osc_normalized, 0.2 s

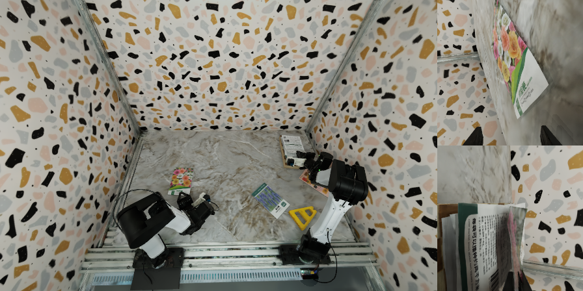R 494 -410 85, 93 20 -31, 32 -4 95, 5. L 252 230 44, 83 40 -38, -34 -17 -92, 48. Camera -132 77 902, 64 -3 -76, -3 -100 2

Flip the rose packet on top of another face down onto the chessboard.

[0.007, -0.013, 0.053, 0.001, 0.078, -0.009, 0.50, 0.018, 0.006, -0.056, -0.003, -0.003, -0.002, -0.02]
